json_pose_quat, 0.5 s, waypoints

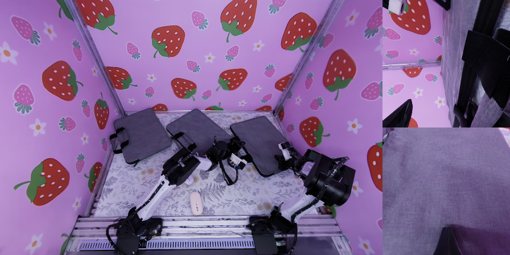R 337 -433 46, 75 25 -61, 34 -94 2, 0. L 385 -225 70, 43 -88 -19, -9 16 -98, 88. Camera -123 63 879, 64 0 -77, -1 -100 -1
{"right": {"position": [0.337, -0.433, 0.046], "rotation": [0.065, -0.882, -0.159, -0.439], "gripper": 0.000}, "left": {"position": [0.385, -0.225, 0.070], "rotation": [0.138, -0.178, 0.750, -0.622], "gripper": 0.088}}

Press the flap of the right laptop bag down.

{"right": {"position": [0.333, -0.430, 0.060], "rotation": [0.068, -0.895, -0.144, -0.416]}, "left": {"position": [0.378, -0.228, 0.074], "rotation": [0.139, -0.177, 0.750, -0.622], "gripper": 0.062}}
